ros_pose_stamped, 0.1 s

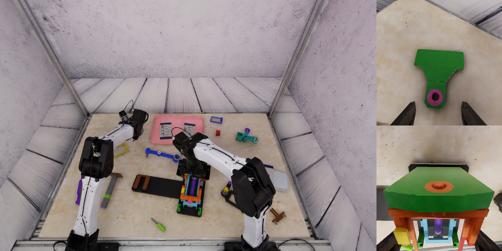R 269 -90 100, 0 -1 -100, -17 -99 1, 82. L 580 269 41, 55 49 -68, 64 -77 -4, 54. Camera -133 -67 892, 66 0 -75, 0 -100 0
right_pose: {position: {x: 0.2689, y: -0.0898, z: 0.1003}, orientation: {x: 0.996, y: -0.085, z: 0.001, w: 0.005}}
right_gripper: {position: 0.0819}
left_pose: {position: {x: 0.5801, y: 0.2687, z: 0.0414}, orientation: {x: -0.864, y: -0.306, z: -0.370, w: 0.152}}
left_gripper: {position: 0.0535}

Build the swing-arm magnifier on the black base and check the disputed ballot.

right_pose: {position: {x: 0.2690, y: -0.0897, z: 0.1005}, orientation: {x: 0.996, y: -0.085, z: 0.001, w: 0.004}}
right_gripper: {position: 0.0789}
left_pose: {position: {x: 0.5810, y: 0.2667, z: 0.0433}, orientation: {x: -0.877, y: -0.277, z: -0.377, w: 0.112}}
left_gripper: {position: 0.0536}
